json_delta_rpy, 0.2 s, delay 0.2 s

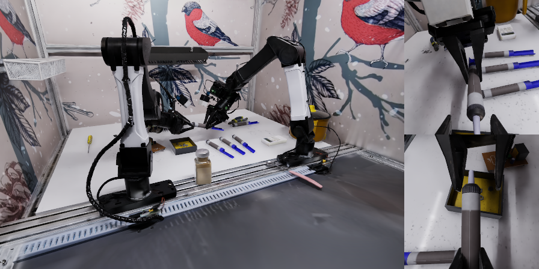R 287 -31 87, -12 75 -65, 99 15 -2, 18. L 281 53 104, 13 -93 -33, -98 -7 -20, 40. Camera -511 336 390, 85 -37 -37, -40 -92 0

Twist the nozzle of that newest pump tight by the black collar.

{"right": {"position": {"x": 7.8, "y": -22.8, "z": -1.5}, "rotation": {"roll": -1.3, "pitch": -0.3, "yaw": -0.4}, "grip": 0.00}, "left": {"position": {"x": -1.0, "y": 2.2, "z": 1.5}, "rotation": {"roll": -0.5, "pitch": 1.8, "yaw": 0.3}}}
